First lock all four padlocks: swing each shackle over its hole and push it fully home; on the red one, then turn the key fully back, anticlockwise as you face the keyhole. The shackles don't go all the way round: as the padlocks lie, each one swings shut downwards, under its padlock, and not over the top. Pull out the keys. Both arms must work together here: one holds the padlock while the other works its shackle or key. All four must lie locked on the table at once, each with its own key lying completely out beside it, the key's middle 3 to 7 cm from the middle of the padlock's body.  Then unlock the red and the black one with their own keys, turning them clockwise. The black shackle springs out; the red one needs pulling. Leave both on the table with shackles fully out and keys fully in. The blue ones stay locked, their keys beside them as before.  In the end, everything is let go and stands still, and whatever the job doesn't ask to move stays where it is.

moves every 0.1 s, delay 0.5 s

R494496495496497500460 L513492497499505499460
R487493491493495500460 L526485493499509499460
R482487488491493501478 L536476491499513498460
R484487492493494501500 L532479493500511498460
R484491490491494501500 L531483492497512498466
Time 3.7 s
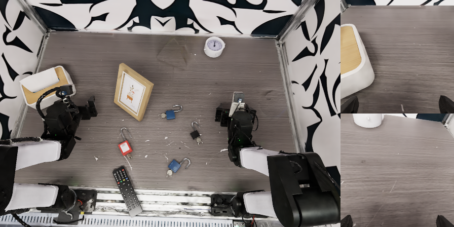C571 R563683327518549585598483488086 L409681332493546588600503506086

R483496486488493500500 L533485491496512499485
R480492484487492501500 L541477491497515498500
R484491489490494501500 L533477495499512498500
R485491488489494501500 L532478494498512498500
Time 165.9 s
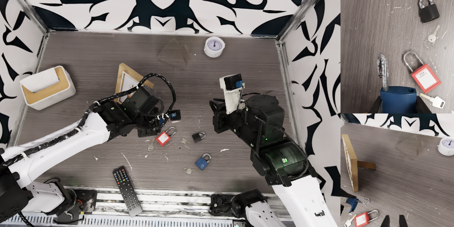C571 R527633309460558571590514540012 L488666303546586523513520403037

R467493501502491502500 L499458517526505478490
R461491501503490502500 L498461521527504479490
R457490500503490502500 L498461523529503479490
R455489500503490502500 L498459523531503480490
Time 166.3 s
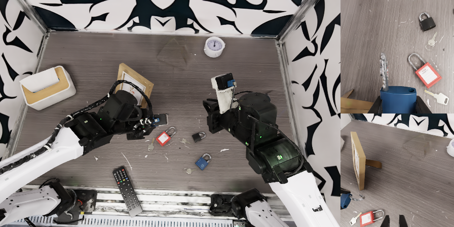C571 R522632308455558568588514546012 L482659302561573533513532406037

R455489501503490502500 L497456523532503480490
R456490502503491503500 L496453523534503481490
R456491501502491503500 L495451523536503482490
R458491500502492503500 L495451520536503484490
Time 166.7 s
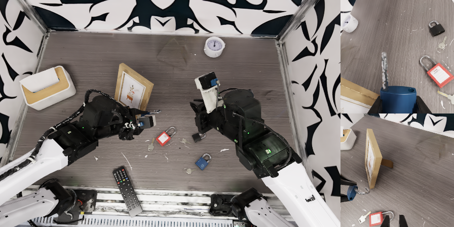C571 R509632307447559561581513558012 L477657306570556544518546413037

R463491500502494503500 L496452518534503485490
R469491500502495503500 L498457515530502487490
R479493501502498503500 L501462510524502490490
R482493501502499503500 L501464507521502491490
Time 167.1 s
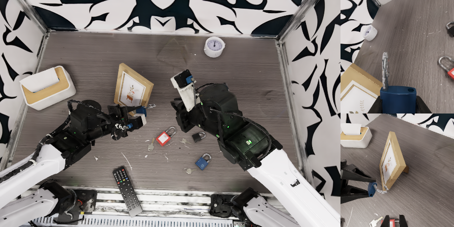C571 R497631307441559555574513566012 L473655310575540553524558422037

R484494501502499502500 L499466507520502492490
R483494501501499503500 L498472507518501493490
R484494501501499503500 L498476506516501494490
R485496501 L499476504516501494490
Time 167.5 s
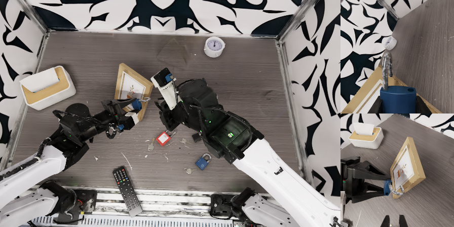C571 R486630307437559550569513571012 L470650315578521559530571436037

R486495500501499503500 L498475504516501494490
R486495501 L498476504515501494490
R486495501501499503500 L498477504514501495490
R489495501 L499478502513501495490
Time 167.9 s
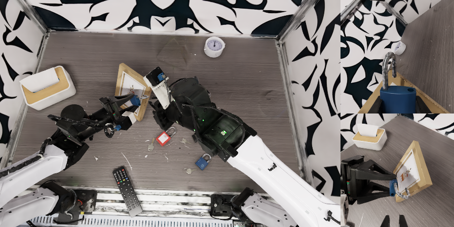C571 R483629307436558549567513573012 L469648316578514561531575442037

R491495501 L500479501511501495490
R494495500 L501481500510501496490
R494495500 L501482501509501496490
R494496500 L501483501508501496490
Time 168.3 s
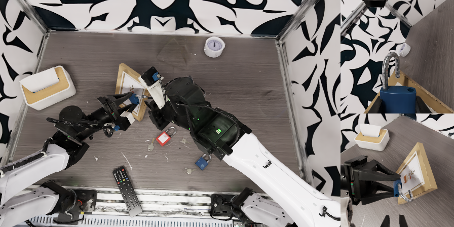C571 R480629307435558548566513574012 L468646318578509562533578447037

R494496500 L501483501508501496490
R495497500 L501484501507501497490
R497498501 L500485501507501497490
R499499501 L500488501505500497490
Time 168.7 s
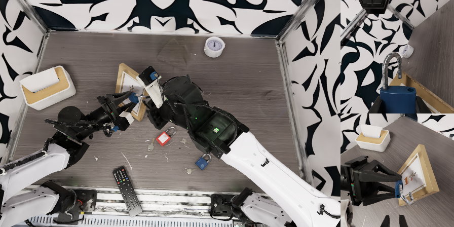C571 R480629307434558548566513574012 L468645318578507562533579449037

L500491501504500498490
L501495500
L501498500
hold
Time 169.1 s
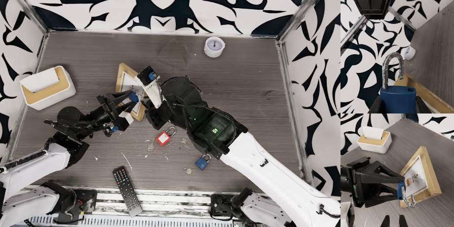C571 R478628307433556548565514574012 L468643318579502561534581452037

hold
hold
hold
hold
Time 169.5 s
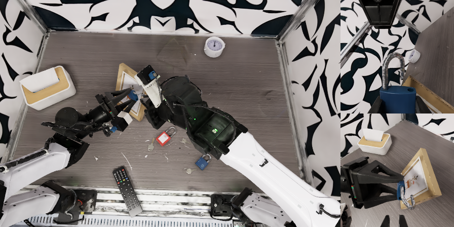C571 R478627308433556549566514574012 L468641318579499561536582455037

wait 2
R499502503499500499520
R498502507499501500520
R498501510499501500511
R498497512
R497494512501502502500
R497494513
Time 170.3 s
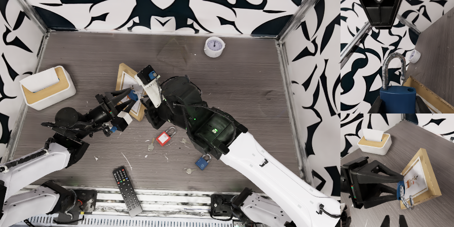C571 R478628308433556549566514574020 L468641318579499561536582455037

R495498511
R494499512
R492500512
R491499512
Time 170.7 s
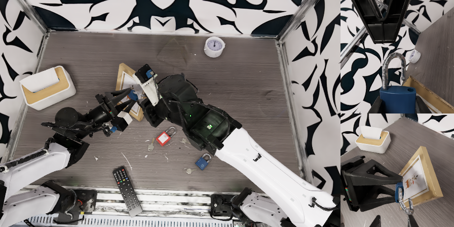C571 R476629310434557549566514573031 L468641318579499561536582455037

R492499510
R493499509
R496500505
R498502503
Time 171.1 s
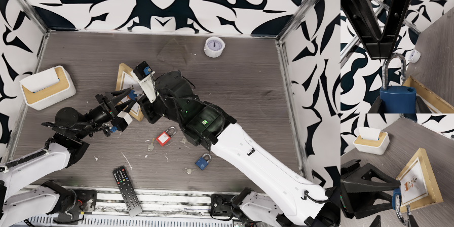C571 R475632312434558548567514573031 L468641318579499561536582455038

R500502502
R502506499
R504509496500500499500
R504508495
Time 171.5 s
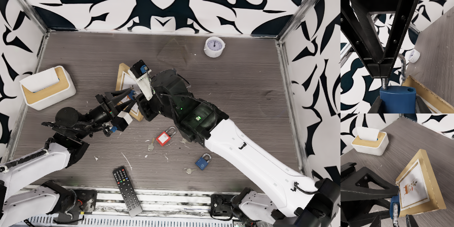C571 R473633315434557549567514573031 L468641318579500561535582454038

R505506494503498498486
R505502494505496498486
R505499494505496498492
R504494495505496499500
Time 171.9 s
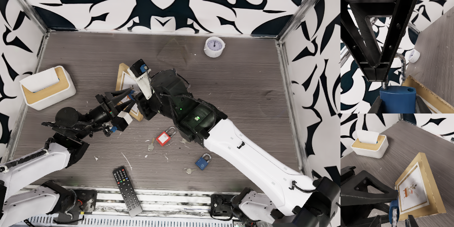C571 R472634315434556550567514573031 L468641318579500561536582454038

R503491495505497501500
R503491495504498501500
R503491495503498501500
R503491495503498501500
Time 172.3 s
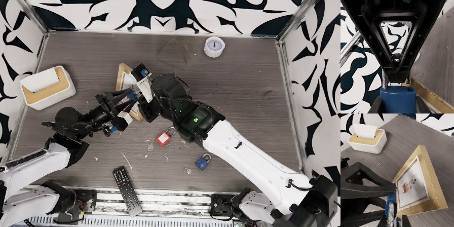C571 R473638315436559549567512573018 L468641318579500561536582454038

R502492496
R501496497
hold
R499503499
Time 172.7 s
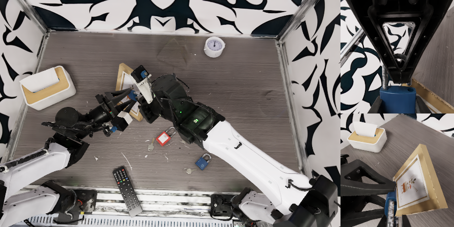C571 R473638314435558550566511574018 L468641318579500561536582454038

R500502499
hold
hold
hold
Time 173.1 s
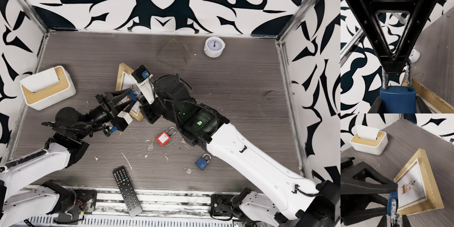C571 R474635314434556551565509575018 L468641318579500561536582454038

R500501500500500500482
R500501500500500500482
R500501500500500500494
R500500501500501500495
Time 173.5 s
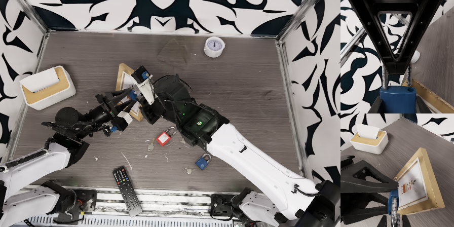C571 R474636313434556550565509576018 L468641318579500561536582454038

R500500501500501500495
R498502502
R496504503
R494505505
